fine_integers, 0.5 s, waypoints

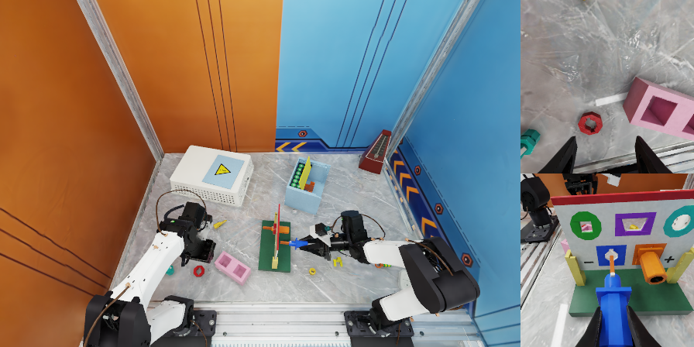R 224 -86 94, 7 95 -31, 100 -7 -1, 24. L 187 259 91, 11 -10 -99, -22 -97 7, 57. Camera -127 61 900, 64 0 -77, 0 -100 0
22421,-8591,9376,-15014,-13830,-10799,2381,18744,25901,9097,30331,-3326,1899,5694

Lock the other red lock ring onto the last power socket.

22395,-8598,9349,-15025,-13830,-10779,14,16936,27930,6374,31118,-785,-756,5818
